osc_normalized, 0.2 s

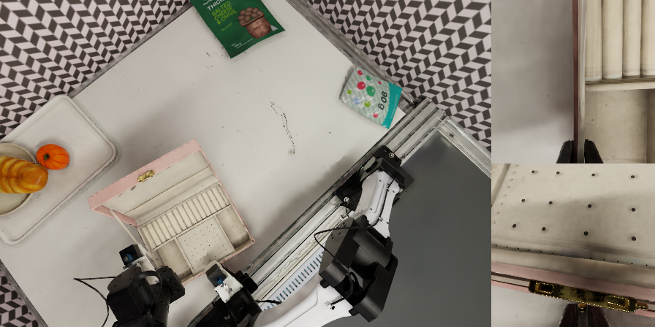R 91 153 24, 74 2 -67, -5 -100 -8, 7. L 188 249 82, 38 -7 -92, -22 -98 -1, 7. Camera 155 17 752, 13 -13 -98, -67 -74 1

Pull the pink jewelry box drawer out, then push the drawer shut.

[-0.002, -0.001, 0.000, -0.004, -0.003, -0.003, 1.00, 0.002, 0.005, 0.000, -0.006, -0.011, -0.003, 1.00]
